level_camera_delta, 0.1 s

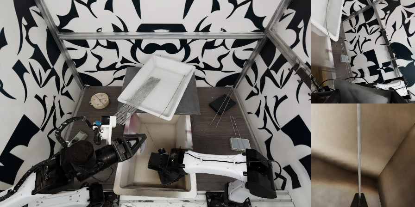R 73 810 188, -3 100 1, 93 2 36, 2. L -47 493 231, 80 17 57, 37 -89 -26, 61. Camera 903, 1 79 61, 100 -1 0

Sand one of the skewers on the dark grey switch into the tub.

R502518497501499497498 L501501500500501500496
